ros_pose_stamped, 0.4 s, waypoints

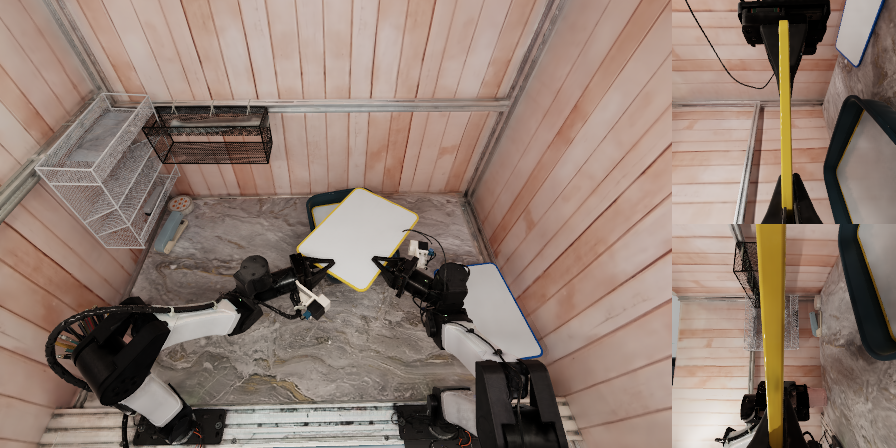R 314 -167 216, 59 81 -1, -3 1 -100, 6. L 306 -49 217, 39 -92 -2, -2 1 -100, 6. Camera -114 -60 881, 64 -1 -77, -2 -100 0
right_pose: {position: {x: 0.3141, y: -0.1667, z: 0.2164}, orientation: {x: -0.671, y: 0.231, z: -0.211, w: 0.672}}
right_gripper: {position: 0.0059}
left_pose: {position: {x: 0.3061, y: -0.0488, z: 0.2174}, orientation: {x: -0.148, y: 0.698, z: -0.688, w: 0.135}}
left_gripper: {position: 0.0065}

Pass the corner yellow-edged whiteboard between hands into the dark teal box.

right_pose: {position: {x: 0.3143, y: -0.1669, z: 0.2162}, orientation: {x: -0.671, y: 0.231, z: -0.211, w: 0.672}}
right_gripper: {position: 0.0281}
left_pose: {position: {x: 0.3062, y: -0.0487, z: 0.2164}, orientation: {x: -0.151, y: 0.698, z: -0.687, w: 0.132}}
left_gripper: {position: 0.0000}
